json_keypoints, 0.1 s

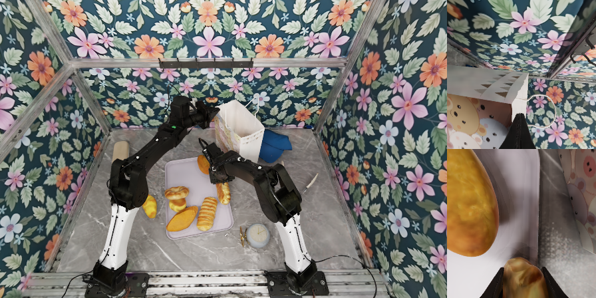R 408 -46 37, 34 5 -94, 18 -98 2, 38. L 600 -32 273, 62 -77 -16, 9 -13 99, 0. Camera -124 -52 893, 63 -1 -77, -1 -100 0
{"right": {"points": [368.0, -52.0, 149.9, 402.9, -18.0, 36.5, 413.6, -75.0, 37.5]}, "left": {"points": [526.0, 60.7, 292.0, 600.7, -33.3, 282.9, 599.0, -30.7, 263.1]}}

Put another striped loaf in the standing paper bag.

{"right": {"points": [358.7, -54.3, 229.6, 397.8, -20.5, 118.3, 407.2, -70.9, 118.1]}, "left": {"points": [528.9, 61.0, 285.5, 604.0, -32.5, 273.9, 601.7, -29.7, 254.2]}}
